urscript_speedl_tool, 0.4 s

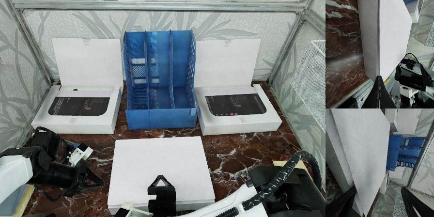R 2 586 228, -3 43 90, -5 -90 43, 94. L -185 614 264, 76 64 9, 64 -77 8, 0. Camera 707, 1 73 68, 100 -1 0

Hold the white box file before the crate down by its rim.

speedl(in_tool([-0.001, 0.072, 0.024, -0.18, -0.01, -0.01]), a=5) # right
rq_move(1) # right
speedl(in_tool([-0.002, 0.006, 0.026, 0.00, 0.01, 0.00]), a=5) # left
rq_move(255) # left
